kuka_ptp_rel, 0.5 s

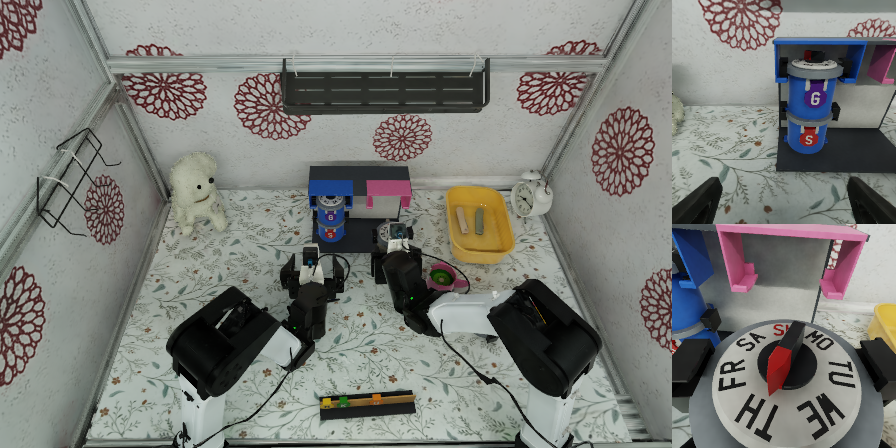R joints 37 109 52 29 32 13, 440 -80 124, 94 3 -33, 5 -100 4, 68. L joints -40 112 37 66 -39 -4, 408 106 129, 99 -1 -11, -1 -100 0, 87. Camera -124 62 897, 64 -1 -77, -2 -100 0

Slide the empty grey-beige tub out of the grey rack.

R: PTP_REL {A1 -16.67, A2 -28.26, A3 -30.43, A4 1.80, A5 -52.38, A6 -19.28}
R: GRIP(27.0)
L: GRIP(88.1)
